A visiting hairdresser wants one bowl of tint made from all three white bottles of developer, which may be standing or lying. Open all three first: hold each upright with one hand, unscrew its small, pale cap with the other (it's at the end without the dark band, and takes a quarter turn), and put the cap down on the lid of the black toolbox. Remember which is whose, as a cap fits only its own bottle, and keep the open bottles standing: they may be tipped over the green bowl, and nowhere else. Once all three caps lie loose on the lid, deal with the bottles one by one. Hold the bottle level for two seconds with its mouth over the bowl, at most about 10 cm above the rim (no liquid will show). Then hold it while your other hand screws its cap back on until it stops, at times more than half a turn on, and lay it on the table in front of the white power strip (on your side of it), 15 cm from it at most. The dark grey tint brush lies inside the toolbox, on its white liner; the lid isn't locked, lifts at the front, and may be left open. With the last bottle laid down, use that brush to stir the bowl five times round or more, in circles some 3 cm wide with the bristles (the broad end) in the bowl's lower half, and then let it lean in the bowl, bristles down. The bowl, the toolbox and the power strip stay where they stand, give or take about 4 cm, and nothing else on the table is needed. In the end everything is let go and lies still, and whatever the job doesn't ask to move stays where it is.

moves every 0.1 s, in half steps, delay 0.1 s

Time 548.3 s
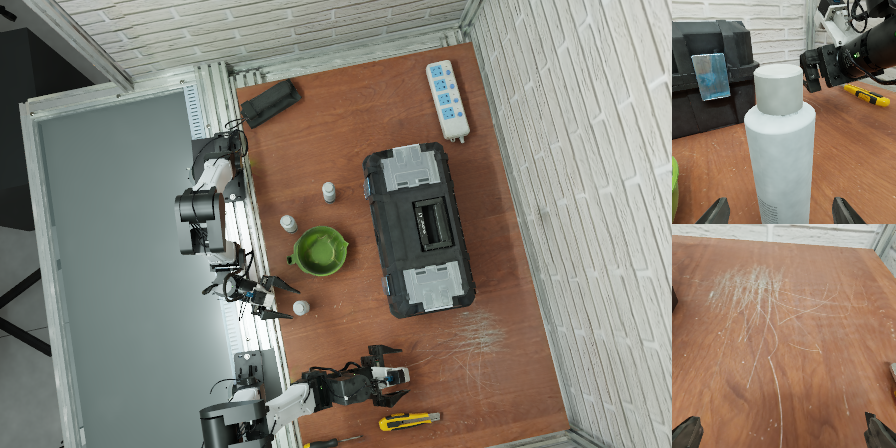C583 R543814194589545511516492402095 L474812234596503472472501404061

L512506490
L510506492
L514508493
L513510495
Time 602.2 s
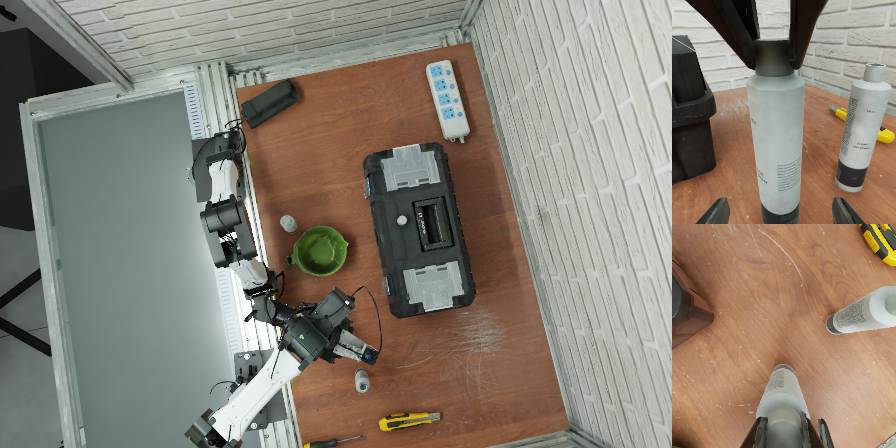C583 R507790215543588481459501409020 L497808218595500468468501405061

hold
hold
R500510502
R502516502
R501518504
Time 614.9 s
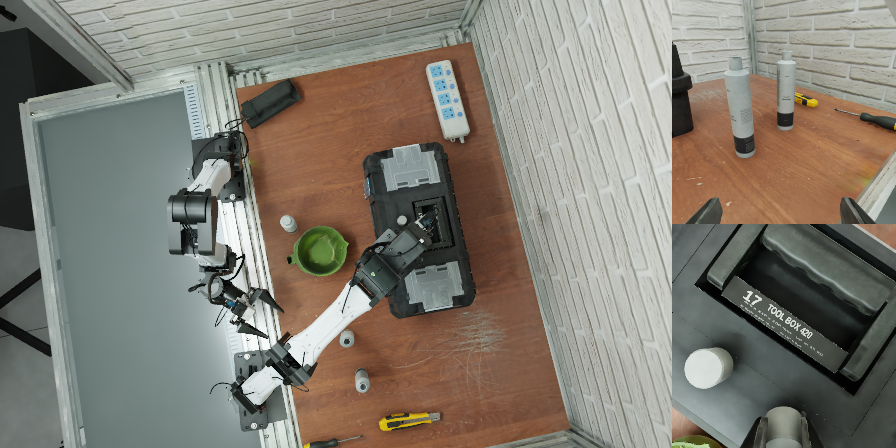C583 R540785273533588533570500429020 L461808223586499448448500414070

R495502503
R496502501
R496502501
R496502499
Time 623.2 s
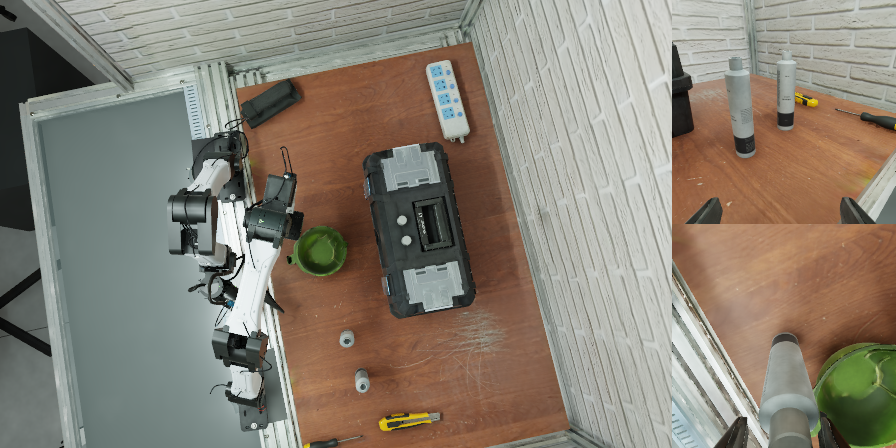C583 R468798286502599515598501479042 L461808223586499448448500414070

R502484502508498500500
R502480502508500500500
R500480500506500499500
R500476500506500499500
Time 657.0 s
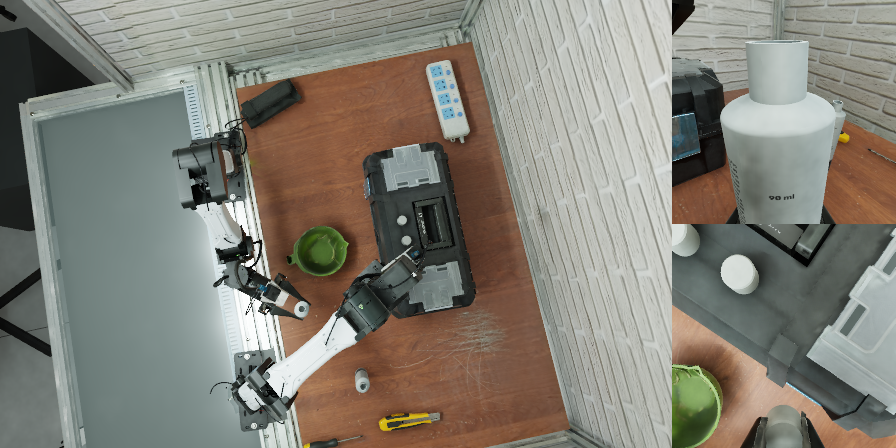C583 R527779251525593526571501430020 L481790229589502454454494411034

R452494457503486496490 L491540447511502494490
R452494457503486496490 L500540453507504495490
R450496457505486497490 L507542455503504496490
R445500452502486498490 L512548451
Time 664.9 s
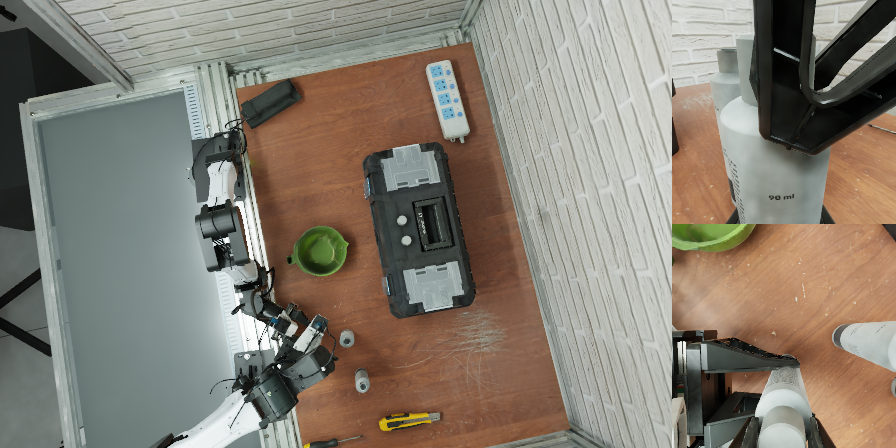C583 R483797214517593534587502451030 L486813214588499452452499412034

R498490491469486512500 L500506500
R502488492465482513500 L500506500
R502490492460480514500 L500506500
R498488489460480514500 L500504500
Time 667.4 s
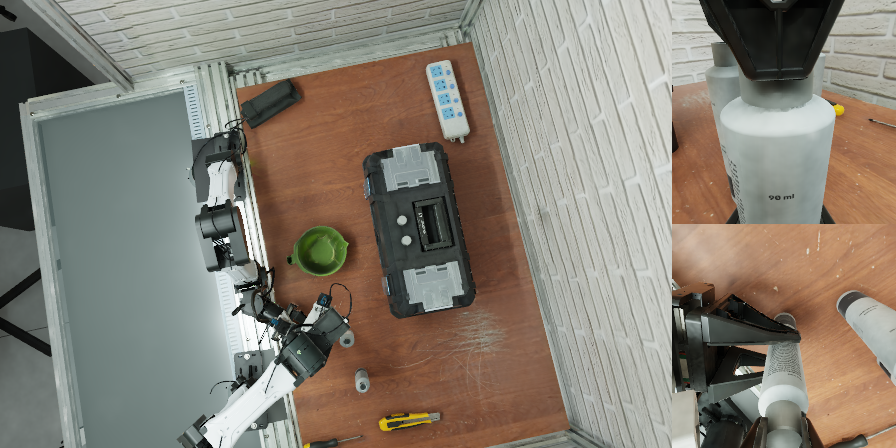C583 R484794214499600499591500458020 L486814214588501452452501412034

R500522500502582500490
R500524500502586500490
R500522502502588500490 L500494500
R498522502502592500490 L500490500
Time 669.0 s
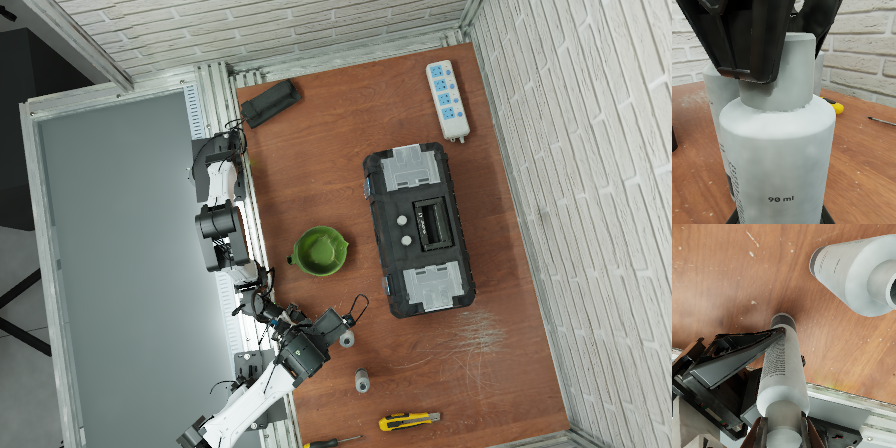C583 R484794214500600500546500411020 L485814214587501451451501413034

R500500500500500500490
hold
hold
R500504498
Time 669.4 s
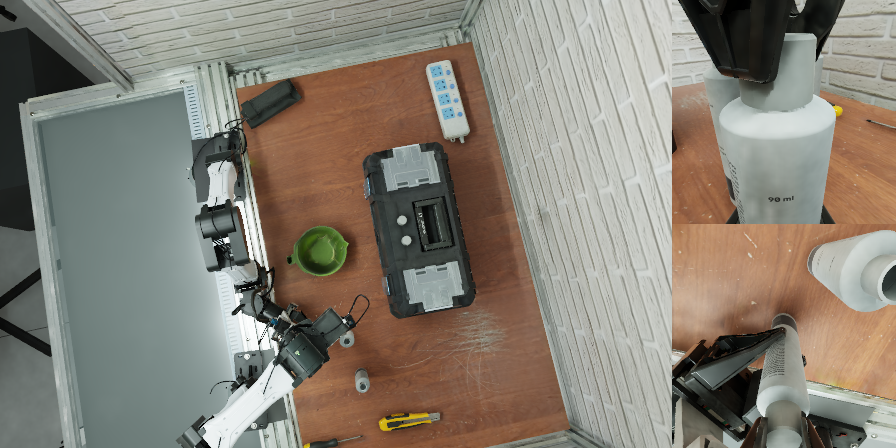C583 R484794215500600500546500411020 L486814214587500452452501413034

R500504498
R500504498500500500514
R500504498500500500514
R500504498500500500513
R500504498 L500514500506500501490
L498520498510500502490
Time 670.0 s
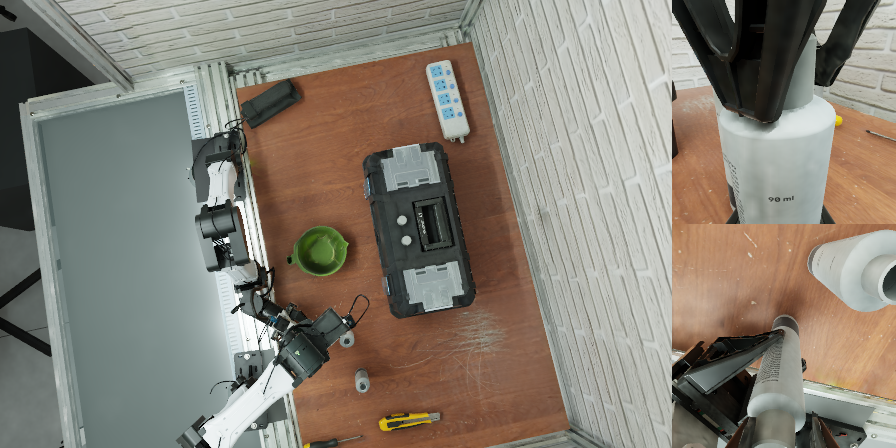C583 R484794214500600500547500411033 L486811214588497453453497412034

L498520498510500502490
R500494500 L498520498510500502490
R496488497498500502500 L499518496510502502490
R496478497 L498514498508502502490
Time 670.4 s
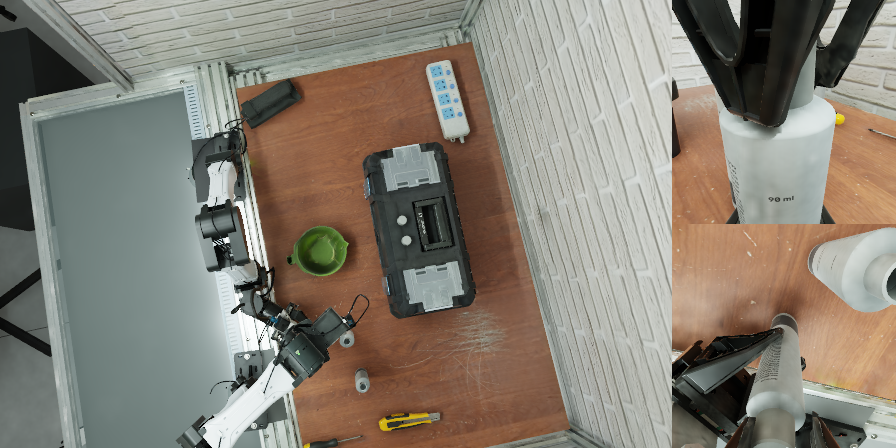C583 R484794214500600500547500412033 L486812214588498453453499412034

R498468498500502500500 L498510498
R502456500503502496500 L498506498
R502452500503502495500 L498504498
R500448500508502493500 L498504498502500500490
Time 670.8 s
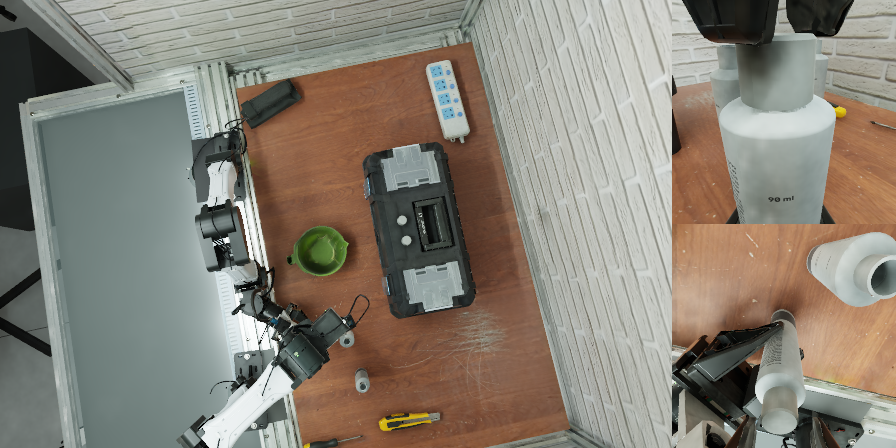C583 R484790215501600501547500412033 L486814214588500453453501412034

R500446500508502489500 L498506498504500501490
R500446500511502486500 L496482501
R500444500513502484500 L491458506500498500490
R502446502516500483500 L472438519498496500490
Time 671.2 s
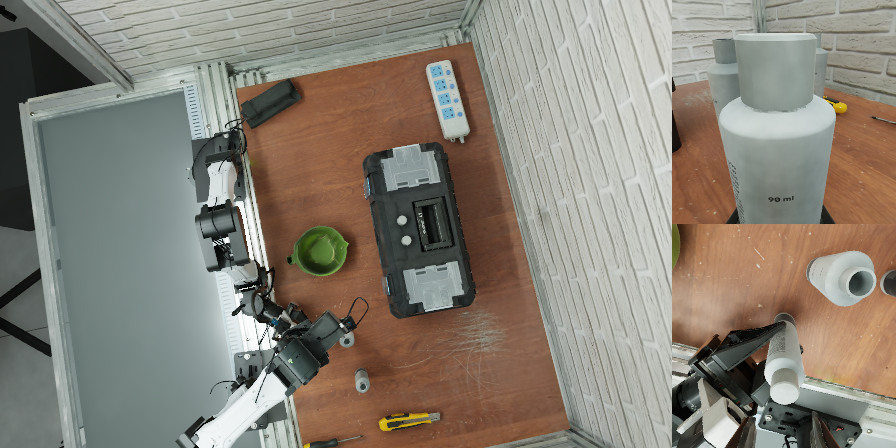C583 R485784215506600505547502412033 L486814214588502453453503412034

R505450505515500485500 L454424533496494499490
R505464503511500488500 L457446530498494500490
R507470508508500489500 L453462539504494501490
R508472510508500489500 L454476554510492502490
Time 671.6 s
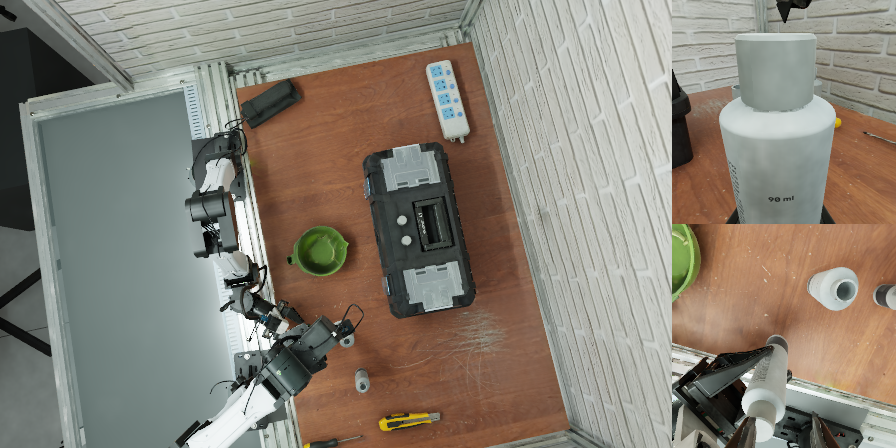C583 R485779216511599510547504412033 L480803217588500453453500412034

R510470510508498489500 L456480564512492502490
R515470515509498488500 L472468574512490502490
R517474518508498489500 L491466582512486502490
R517478518508498489500 L503476582514484503490
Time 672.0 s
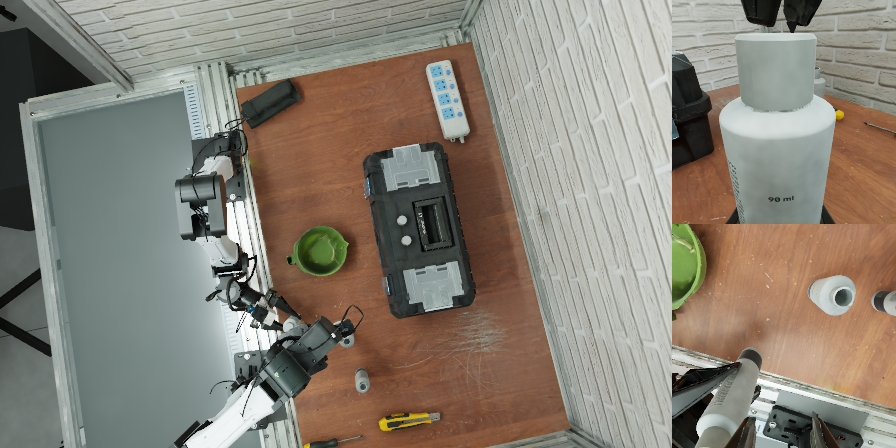C583 R486777216513598512547504412033 L474799227589504455455506411034

R520480521508496491500 L515484585516482503490
R523482525506496491500 L527492587520482504490
R525482528506496491500 L534496593522480505490
R522484523506496491500 L531498574518482504490
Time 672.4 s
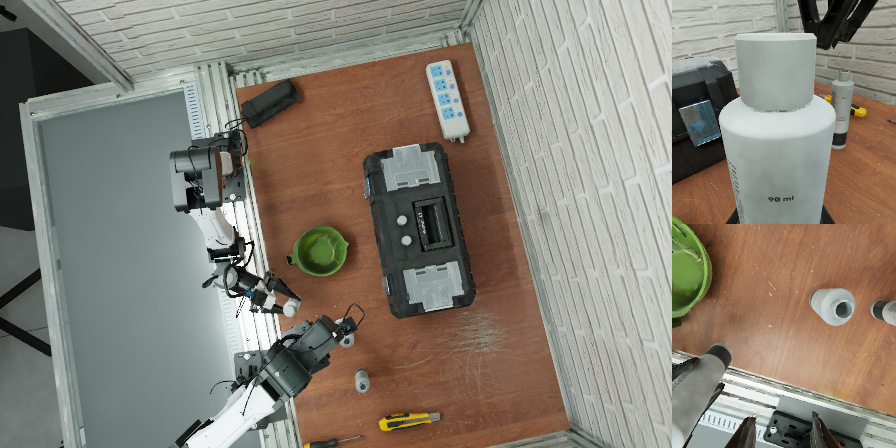C583 R488776219515598513548505413033 L476794238592508461461510409034

R522484523506496491500 L530500574518484504490
R523484525506496491500 L531504576521484506490
R526484530506496491500 L538504592523482507490
R530486533506496491500 L539498596521480508490
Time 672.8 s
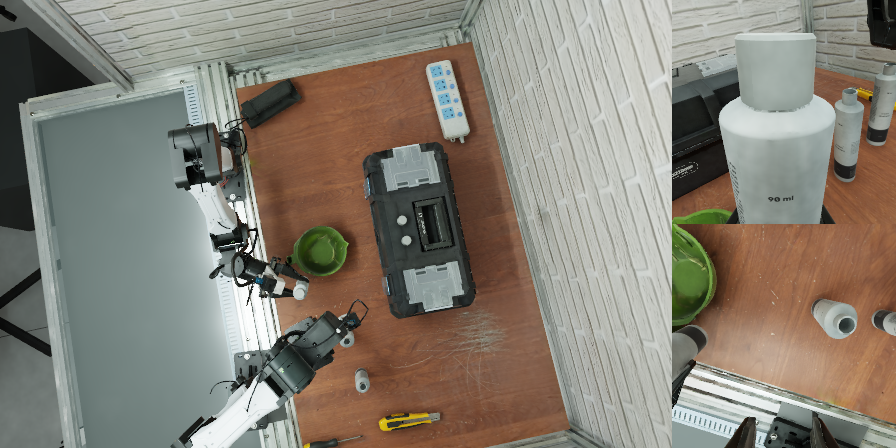C583 R490776221515598514549505413033 L482791249595511470468516407034

R531486535506496491500 L535500595521482508490
R532486533506496491500 L533508589522484511490
R531486535506494491500 L531510588524486511490
R533486536506494489500 L528510590524486513490
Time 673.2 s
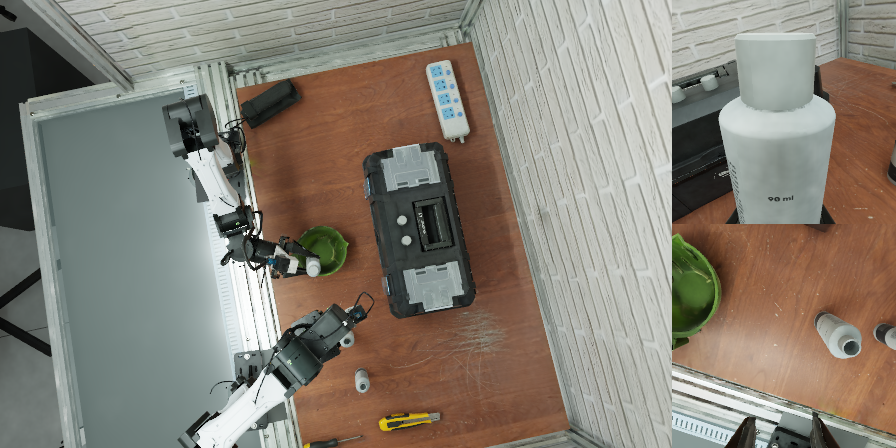C583 R494777224516598515551505414033 L488787263597516479477520405034

R531486535506494489500 L525510587524486513490
R533486538506494489500 L523508587521486515490
R535484540506494491500 L523508587521486515490
R535484540506494491500 L525506587521486517490
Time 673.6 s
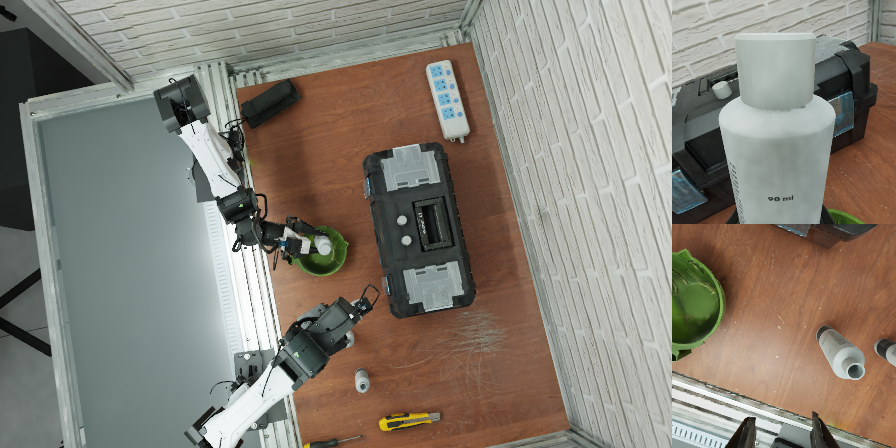C583 R498777228517597516553504415033 L493785276597522488483525405034

R535484540508494489500 L525500587519484516490
R533484538508494489500 L525494585517484518490
R535482540508494489500 L526488583515486517490
R529482535506496491500 L516488559512490513490
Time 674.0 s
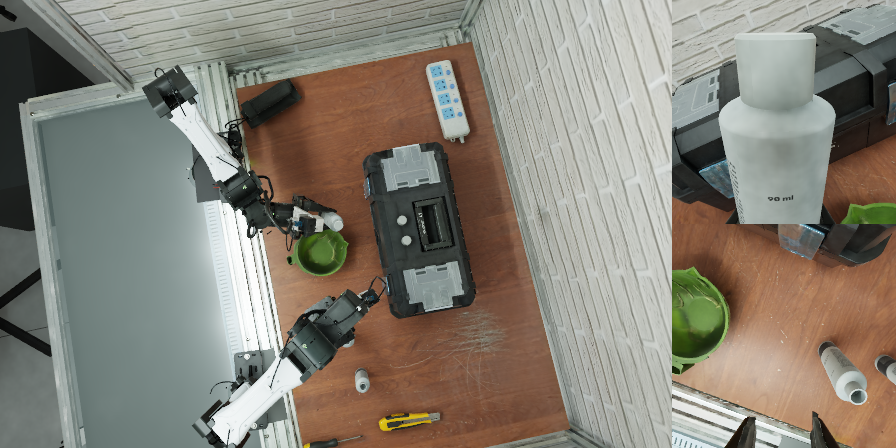C583 R502777232519597517555504416033 L498784290595530500490530405034

R528484534506496491500 L514490558511490515490
R528486534506496491500 L517492563513490517490
R533484538508494491500 L524486581512486519490
R528486532506496491500 L517484563510488512490
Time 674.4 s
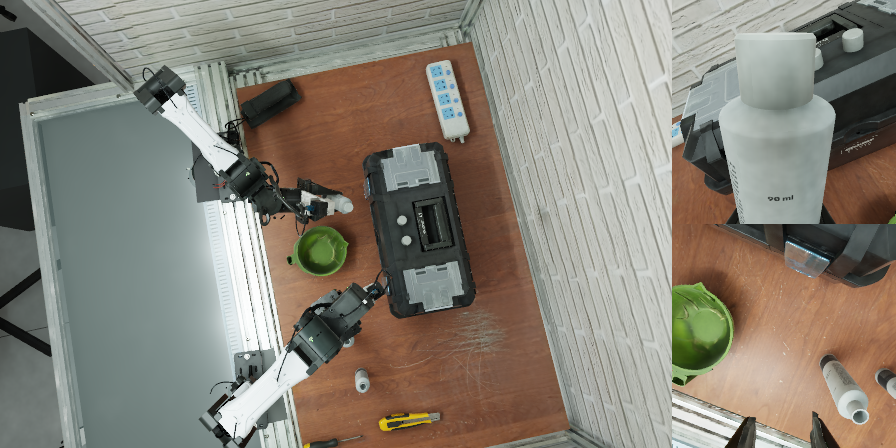C583 R505776236520596518556504417033 L502782302592537508495533406034

R528486534506496491500 L512484558507490514490
R529486535506496491500 L514486562507488518490
R533484540508494489500 L520482580506484520490
R528486532506494491500 L516482563505486515490
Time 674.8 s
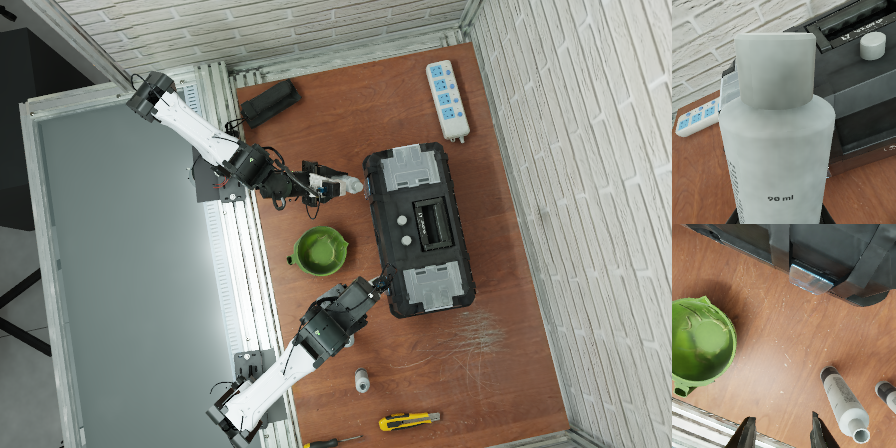C583 R509776239521596519558504418033 L505779313588544517501534406034

R528488534506494491500 L514492558506488520490
R531486537506494491500 L517500563505488526490
R535486540508494491500 L521498574504484527490
R536488544508494491500 L524496583502480529490
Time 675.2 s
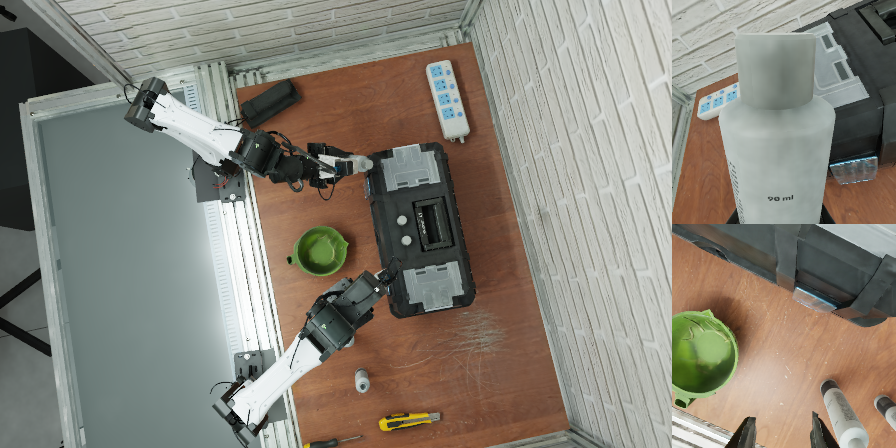C583 R512777243522595520560503420033 L508777324581552526507535407034

R537488547508494489500 L525500577499482533490
R534488544508494489500 L521506566498484530490
R536488544508494489500 L521516566497484534490
R537488547508494489500 L521524566495484536490
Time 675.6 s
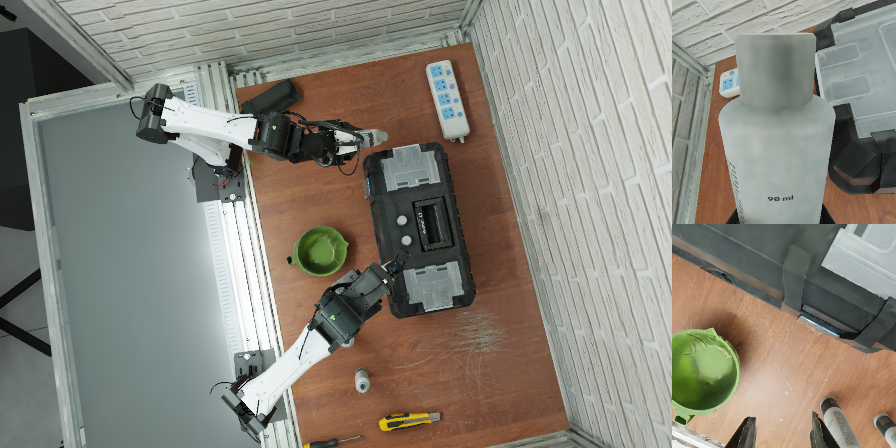C583 R516777247524595522561503421033 L513777336570563533513534407034

R534486544508494491500 L521522557495486532490
R535488546508494491500 L520532559493486533490
R535490548508494491500 L518540559491488535490
R532490543508494491500 L518536553491488531490
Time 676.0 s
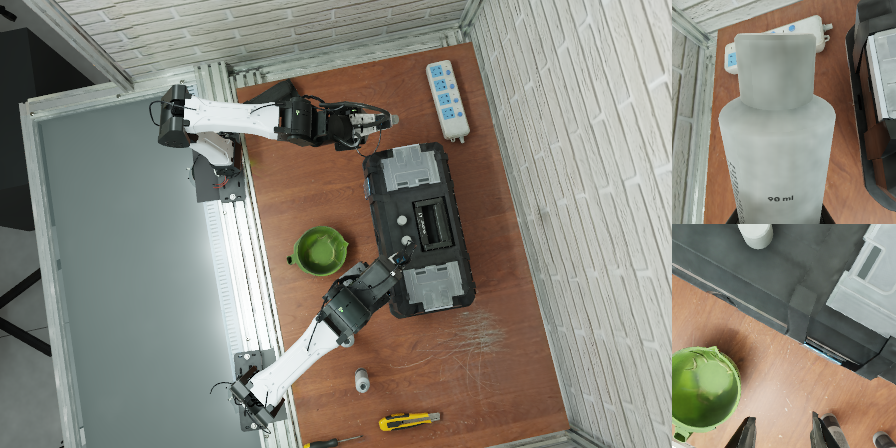C583 R522777252526594524563503422033 L518780346556575535516532407034

R532492543508494491500 L518544553489490532490
R533490546508492491500 L516552550486490536490
R531488545508494489500 L515546546487490532490
R531492545508494491500 L516554548485490534490
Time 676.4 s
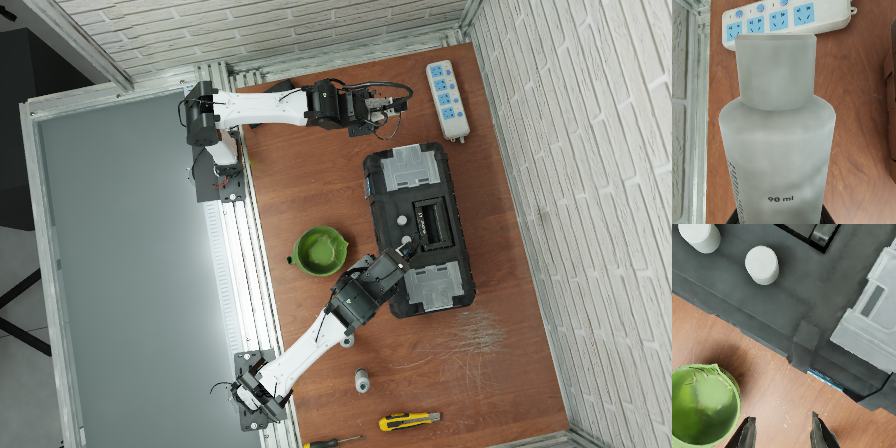C583 R526777257527593526565502424033 L523786356542584533519528406034

R530494543508494491500 L513558548482492537490
R528492541508494491500 L510550541485494534490
R527494538508494493500 L509556545484492536490
R526492540508494491500 L505562544482494539490
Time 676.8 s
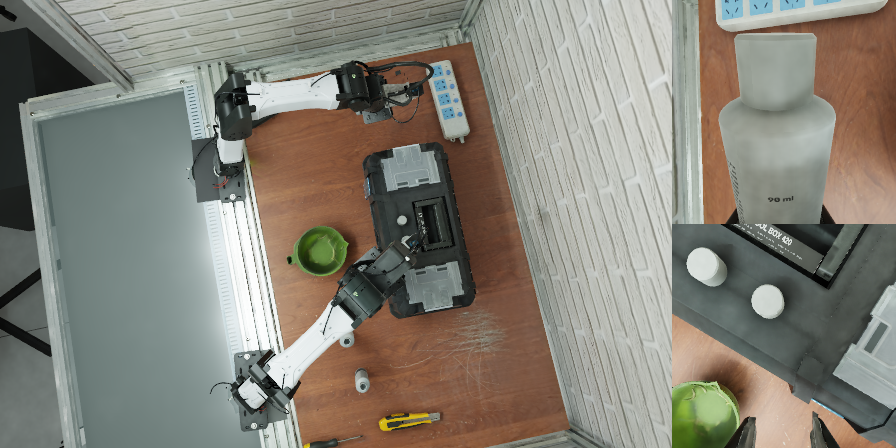C583 R530778260529592527566501425033 L528793363529592528521522405034

R521490535508494493500 L499548533485496532490
R518494532508496493500 L497556536483494531490
R520494533508496493500 L489560534482494535490
R520494533508496493500 L495568542478494536490
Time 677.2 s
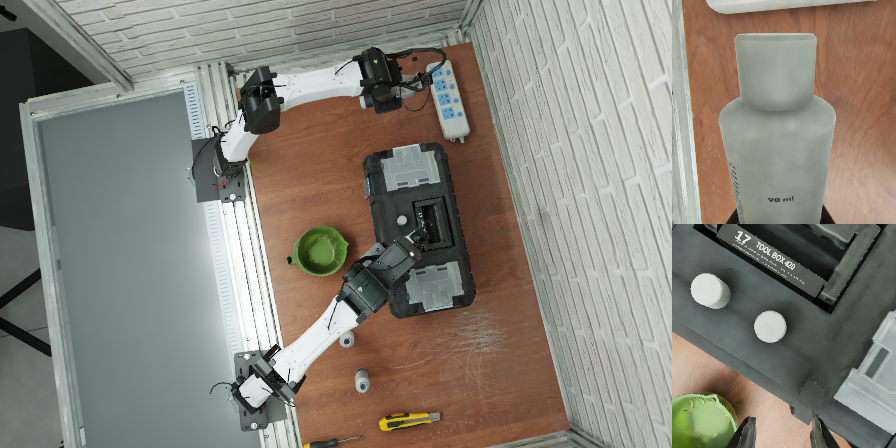C583 R532778263530591528567501426033 L533799370518596521523517404034

R523494536508494493500 L493580545478494536490
R521496535508494493500 L480588537478494536490
R518494530508496493500 L477580524481496533490
R515496528507496495500 L479568512484500525490
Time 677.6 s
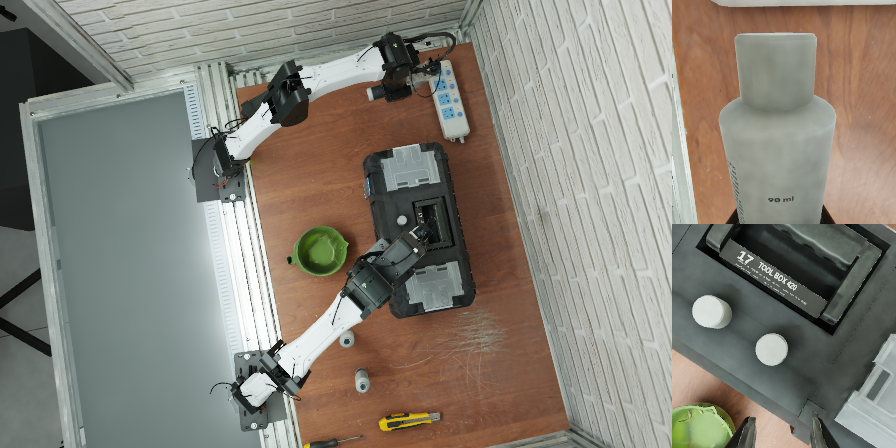C583 R535779265531591529568500427033 L536810379507599515527512404034

R515492528507496495500 L480556506487500522490
R513490525507498495500 L477540501490502518490
R509494524507498495500 L481536502492500517490
R506496520505498497500 L479536502495500515490
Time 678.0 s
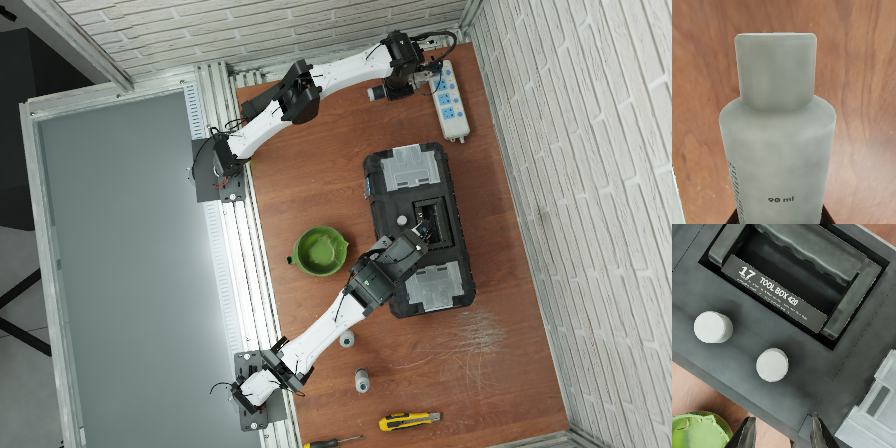C583 R537779267532590530569500427033 L537815381504599511526510404034

R508498520505498497500 L482538500495500515490
R510498522507496497500 L482540500495500515490
R508498522507496497500 L485542501495500513490
R508496522507496497500 L487540503497500514490
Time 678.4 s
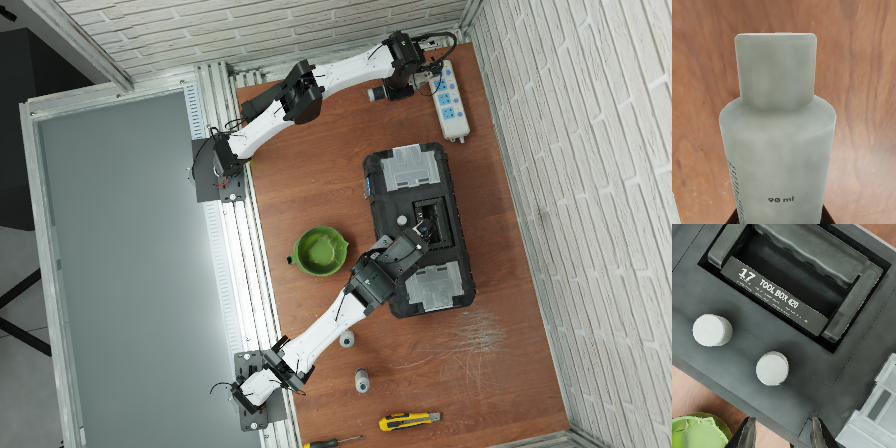C583 R537779267532590530569500428033 L538818381502599510526509404034

R510494522507498495500 L489536504498500512490
R510494522507498495500 L487532503498500510490
R508492522507498495500 L485526503498500510490
R508492522507498497500 L481522502498500512490
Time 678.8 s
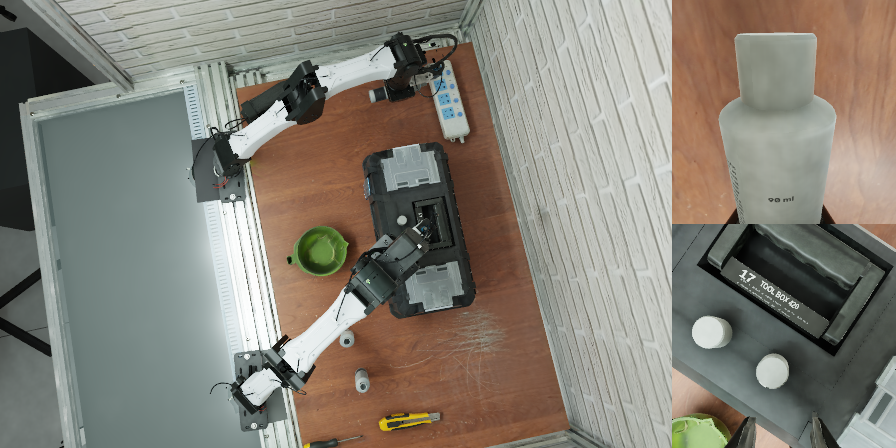C583 R537779268532590530569500428033 L539820382503599511526509404034

R508492522507498497500 L478524499497500514490
R506494520507498497500 L478524499495500513490
R499498512 L478524499495500513490
R498498510 L478520499496500511490
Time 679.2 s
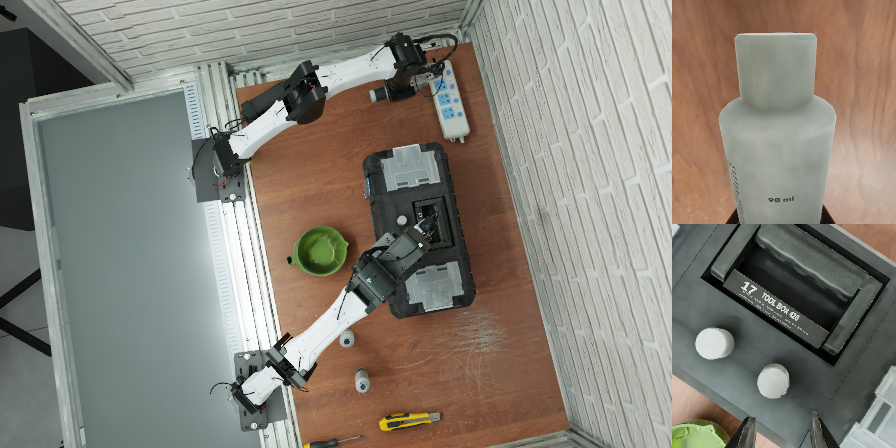C583 R538779269533589532570500428033 L539822382502599510526509404034

R498500508 L482512498498502510490
R499500504 L488502498
L493500494
L496500497
